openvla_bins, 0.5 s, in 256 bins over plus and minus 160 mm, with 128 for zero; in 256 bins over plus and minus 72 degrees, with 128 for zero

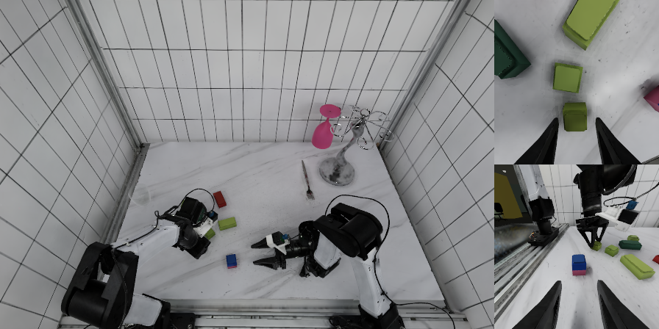R 30 294 843, -99 15 1, -11 -75 65, 50. L -167 283 892, 12 50 86, 80 46 -38, 49. Camera 893, 0 -64 -76

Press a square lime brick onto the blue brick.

128 128 128 128 128 128 135 128 132 131 125 127 128 137
